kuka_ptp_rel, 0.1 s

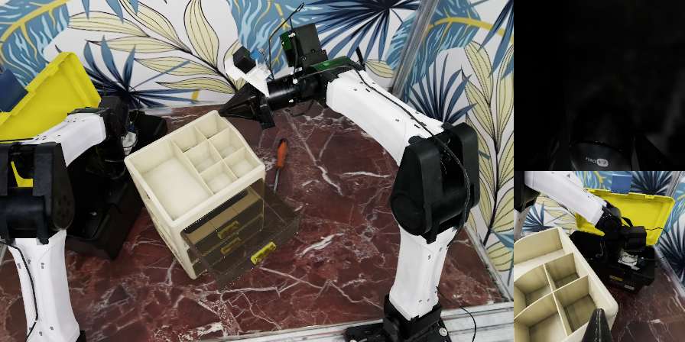R joints 19 108 100 -35 -63 -42, 391 -11 297, 2 95 -32, 100 -2 2, 0. L joints -7 129 101 -53 -13 14, 466 284 30, 17 19 -97, -33 -91 -24, 72. Camera -120 -7 774, 60 -8 -80, -13 -99 0

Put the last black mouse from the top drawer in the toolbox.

L: PTP_REL {A1 0.11, A2 0.03, A3 0.01, A4 -0.04, A5 0.08, A6 0.05}
L: GRIP(73.1)
